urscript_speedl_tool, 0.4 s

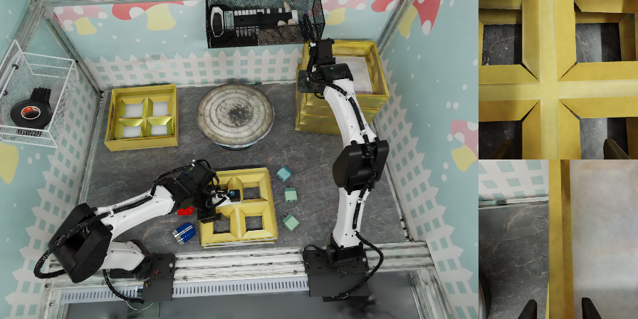R 236 753 673, 4 79 61, 100 0 -6, 28. L -59 912 286, 52 85 2, 6 -1 -100, 63. Camera 979, 0 89 45, 100 0 0

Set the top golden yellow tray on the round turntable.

speedl(in_tool([-0.001, 0.000, 0.000, 0.00, 0.00, 0.00]), a=5) # right
rq_move(177) # right
speedl(in_tool([-0.003, 0.001, 0.024, 0.00, 0.00, 0.00]), a=5) # left
rq_move(83) # left
